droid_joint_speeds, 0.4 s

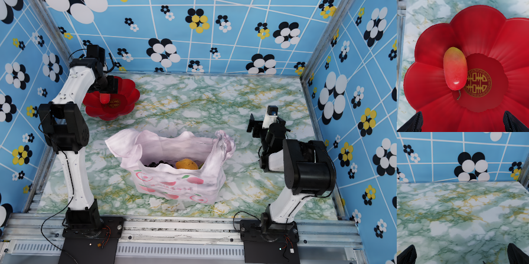R joints -1 99 25 60 0 0, 421 -316 104, 97 -3 -24, -3 -100 0, 92. L joints 2 129 119 -56 -10 -1, 534 355 120, 38 20 -90, 13 -98 -16, 82. Camera -137 -49 900, 52 0 -86, 2 -100 1

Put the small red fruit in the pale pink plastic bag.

[0.00, 0.00, 0.00, 0.00, 0.00, 0.00, 0.00, 0.01, 0.02, 0.00, 0.03, -0.02, -0.03, 0.12]
